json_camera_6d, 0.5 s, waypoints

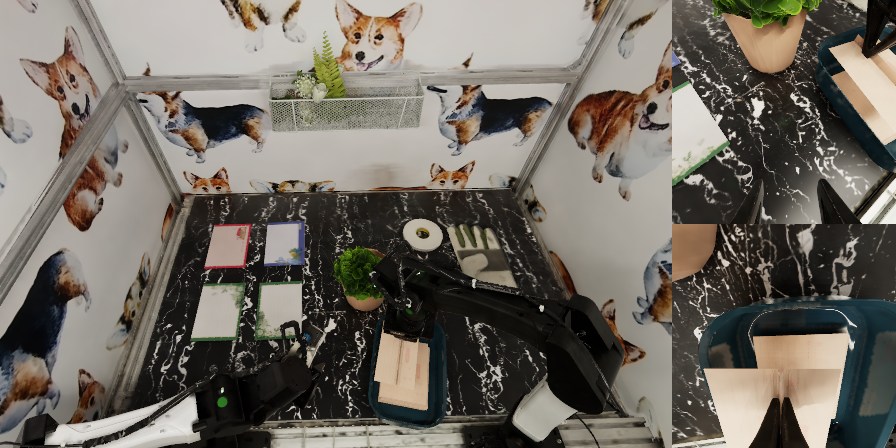R 154 254 825, -1 63 78, 97 19 -14, 2. L -50 288 753, 45 -5 89, 81 45 -38, 41. Camera 894, -1 -64 -77
{"right": {"position": [0.154, 0.254, 0.825], "rotation": [0.231, -0.757, 0.611, 0.973, 0.187, -0.136], "gripper": 0.002}, "left": {"position": [-0.050, 0.288, 0.753], "rotation": [0.384, -0.891, -0.243, 0.807, 0.452, -0.381], "gripper": 0.041}}

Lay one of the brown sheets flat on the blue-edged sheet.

{"right": {"position": [0.081, 0.271, 0.788], "rotation": [0.704, -0.544, 0.456, 0.710, 0.534, -0.459], "gripper": 0.000}, "left": {"position": [-0.051, 0.283, 0.747], "rotation": [0.375, -0.893, -0.248, 0.810, 0.446, -0.382], "gripper": 0.041}}
